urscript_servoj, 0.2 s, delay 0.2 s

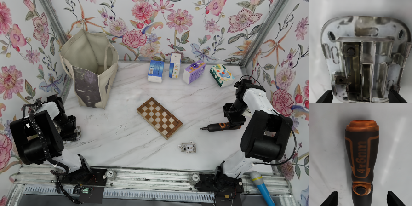R joints -14 95 68 -63 1 68, 278 -371 79, -1 -1 -100, -99 -14 1, 61. L joints 29 88 47 -50 0 -81, 200 412 23, -2 -1 -100, 94 34 -2, 68. Camera -150 -14 859, 55 2 -83, 4 -100 0
servoj([-0.2403, 1.6585, 1.1897, -1.1063, 0.0103, 1.1890]) # right
rq_move(91) # right
servoj([0.5001, 1.5364, 0.8119, -0.8734, 0.0030, -1.4180]) # left
rq_move(72) # left

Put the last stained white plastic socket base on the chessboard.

rq_move(90) # right
servoj([0.5048, 1.5569, 0.7862, -0.8022, 0.0072, -1.4127]) # left
rq_move(69) # left
